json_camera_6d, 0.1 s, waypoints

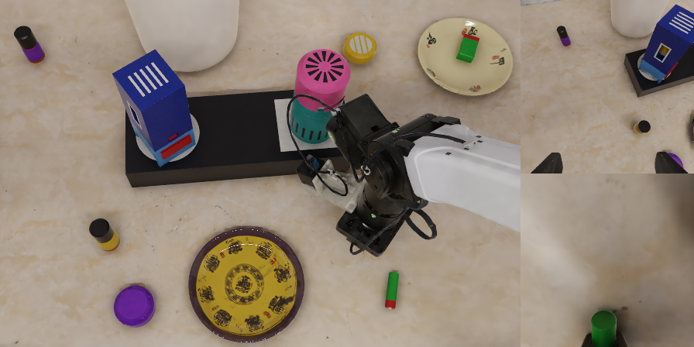R 147 80 770, -2 42 91, 59 -73 34, 13. L -293 17 504, 14 -39 91, 98 18 -7, 62. Camera 745, 2 -42 -91
{"right": {"position": [0.147, 0.080, 0.770], "rotation": [-0.805, -0.544, 0.235, 0.592, -0.728, 0.344], "gripper": 0.013}, "left": {"position": [-0.293, 0.017, 0.504], "rotation": [0.141, -0.904, -0.404, 0.981, 0.184, -0.068], "gripper": 0.062}}

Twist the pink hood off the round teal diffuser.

{"right": {"position": [0.148, 0.080, 0.769], "rotation": [-0.799, -0.552, 0.238, 0.601, -0.721, 0.344], "gripper": 0.007}, "left": {"position": [-0.292, 0.017, 0.505], "rotation": [0.141, -0.904, -0.404, 0.981, 0.182, -0.067], "gripper": 0.062}}
